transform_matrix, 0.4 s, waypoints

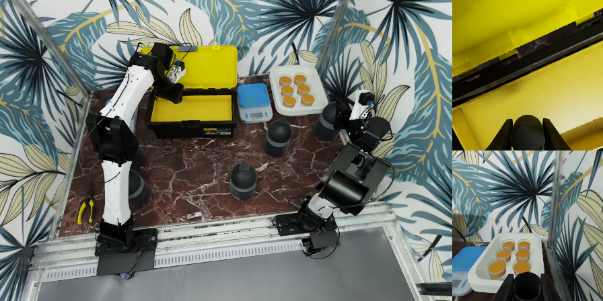R 335 -470 230, 100 3 1, 3 -100 0, 25. L 486 114 164, 31 -17 -93, -49 -87 0, 29. Camera -181 -28 852, 51 -4 -86, -10 -99 -2
right matrix: -0.010 0.030 1.000 0.335 -0.003 -1.000 0.030 -0.470 1.000 -0.003 0.010 0.230; gripper: 0.025
left matrix: 0.814 -0.491 0.310 0.486 -0.459 -0.871 -0.174 0.114 0.356 -0.001 -0.934 0.164; gripper: 0.029

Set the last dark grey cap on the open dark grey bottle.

right matrix: -0.013 0.081 0.997 0.319 -0.006 -0.997 0.081 -0.446 1.000 -0.005 0.014 0.272; gripper: 0.004
left matrix: 0.813 -0.491 0.311 0.486 -0.459 -0.871 -0.175 0.114 0.357 -0.001 -0.934 0.165; gripper: 0.014
